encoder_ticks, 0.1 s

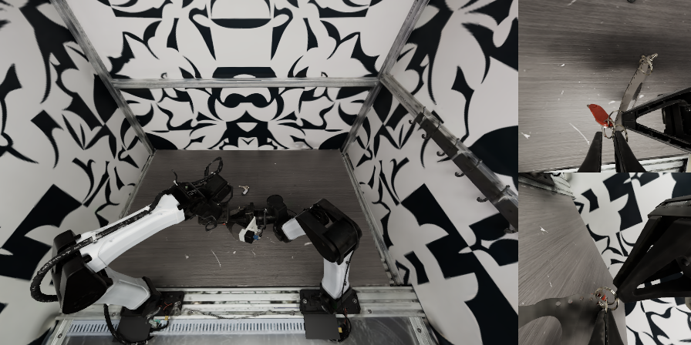R joints 35 111 38 65 -56 -72, 258 43 127, -2 100 -8, 41 8 91, 2. L joints -43 90 77 -60 -4 -46, 248 77 154, 23 -15 -96, 3 -99 16, 14. Camera -54 -53 802, 63 -1 -78, -1 -100 1
2448,3308,2482,2784,1406,1232,2,1559,3069,2926,1369,1999,1519,14

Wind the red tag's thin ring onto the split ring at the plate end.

2445,3324,2489,2782,1400,1223,0,1558,3074,2932,1355,2016,1532,14
